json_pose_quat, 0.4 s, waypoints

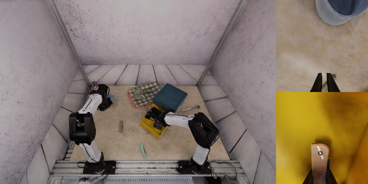R 303 -110 32, 37 -10 -93, 82 -44 37, 22. L 389 302 127, 25 0 -97, 58 -80 15, 6. Camera -129 57 903, 66 0 -75, 0 -100 0
{"right": {"position": [0.303, -0.110, 0.032], "rotation": [0.140, 0.837, 0.512, 0.133], "gripper": 0.022}, "left": {"position": [0.389, 0.302, 0.127], "rotation": [0.038, 0.942, 0.311, 0.122], "gripper": 0.006}}

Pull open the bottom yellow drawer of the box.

{"right": {"rotation": [0.140, 0.837, 0.513, 0.131], "gripper": 0.034}, "left": {"position": [0.389, 0.303, 0.127], "rotation": [0.040, 0.942, 0.312, 0.121], "gripper": 0.005}}
